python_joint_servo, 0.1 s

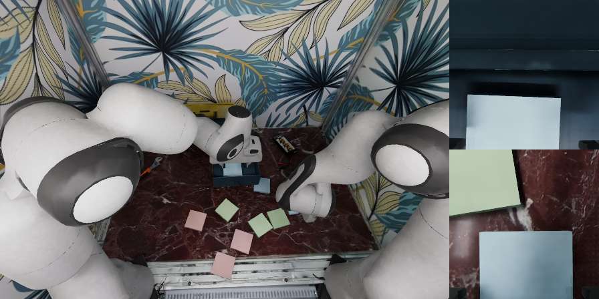R joints -26 17 0 -164 43 180 -65, 303 -272 34, 0 -1 -100, 99 12 0, 77. L joints 17 11 0 -129 0 140 0, 399 10 194, 0 0 -100, 5 -100 0, 77. Camera -67 64 872, 63 -2 -78, -1 -100 1
right.servo_j([-0.450, 0.290, 0.005, -2.858, 0.742, 3.148, -1.139])
right.gripper.move(0.077)
left.servo_j([0.295, 0.199, -0.008, -2.257, 0.001, 2.452, 0.003])
left.gripper.move(0.077)

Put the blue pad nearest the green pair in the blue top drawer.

right.servo_j([-0.464, 0.308, 0.031, -2.844, 0.757, 3.156, -1.142])
right.gripper.move(0.078)
left.servo_j([0.293, 0.170, -0.009, -2.257, 0.000, 2.423, 0.001])
left.gripper.move(0.078)
